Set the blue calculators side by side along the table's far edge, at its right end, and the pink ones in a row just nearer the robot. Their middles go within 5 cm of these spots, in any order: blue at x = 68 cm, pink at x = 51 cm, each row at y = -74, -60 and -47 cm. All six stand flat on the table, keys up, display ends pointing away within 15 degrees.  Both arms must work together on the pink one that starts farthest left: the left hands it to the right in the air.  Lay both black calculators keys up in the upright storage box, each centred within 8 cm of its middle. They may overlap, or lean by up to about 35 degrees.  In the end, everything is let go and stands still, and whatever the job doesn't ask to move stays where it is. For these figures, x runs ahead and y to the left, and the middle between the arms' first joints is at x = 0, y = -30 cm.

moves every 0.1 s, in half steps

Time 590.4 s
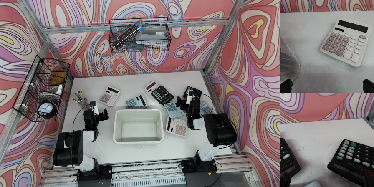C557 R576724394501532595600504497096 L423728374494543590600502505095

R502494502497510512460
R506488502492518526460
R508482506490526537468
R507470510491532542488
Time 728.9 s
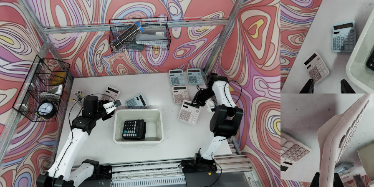C557 R581714372459591501450478416012 L456688358537559572546556431035

R559552450463514488490 L419516473501460516500
R540550460469508490490 L416514473501458516500
R528550470472502494490 L410514472503454516500
R522546475476502497490 L419518473501460514500
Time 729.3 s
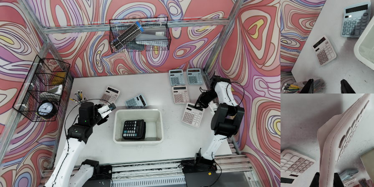C557 R586719370461592498445475420012 L445688353519558579552563442035

R525552480478502497490 L443514482500470508500
R527556484480500495490 L466512496496482504500
R529560488480498495490 L480516501494486502500
R529564488480498497490 L484516501494490500500
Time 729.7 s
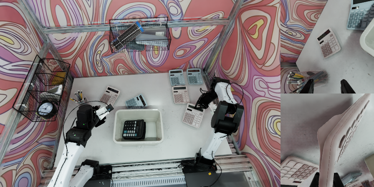C557 R588723372460592497444473422012 L441688351512557581554565446035

R531564488482498497490 L486514501496490500500
R533570492482496495490 L488514501496492500500
R531566492485494491490 L490514499496492500500
R532572494485492489490 L492510500496494500500
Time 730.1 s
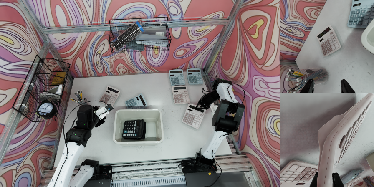C557 R590725372456590497443470424012 L440689351509558581555564447035

R530574494485490487490 L496506500
R532578494485490487490
R530578494485490487490
R530582496487490485490
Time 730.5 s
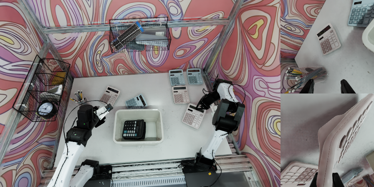C557 R591726372454589496443468425012 L440690351508559580556564447035

R532584496487488483490
R532590498487488481490
R534594500487488481490
R536596500487488479490
